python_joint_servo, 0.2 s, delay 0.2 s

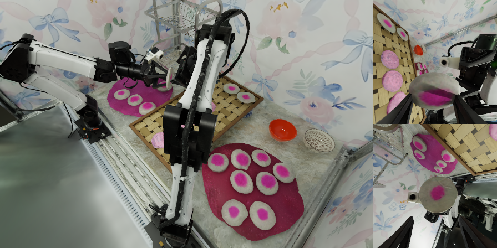R joints 32 115 129 -77 -49 92, 305 36 303, -16 79 -59, -79 -46 -40, 76. L joints -23 63 31 27 31 -64, 295 85 252, 58 -81 -8, -28 -29 92, 64. Camera -20 -375 672, 41 46 -79, 74 -67 0
right.servo_j([0.560, 2.010, 2.243, -1.349, -0.863, 1.609])
right.gripper.move(0.076)
left.servo_j([-0.394, 1.097, 0.540, 0.476, 0.536, -1.109])
left.gripper.move(0.064)

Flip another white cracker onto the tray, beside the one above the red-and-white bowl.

right.servo_j([0.559, 2.021, 2.244, -1.347, -0.860, 1.611])
right.gripper.move(0.077)
left.servo_j([-0.392, 1.097, 0.554, 0.491, 0.538, -1.110])
left.gripper.move(0.054)
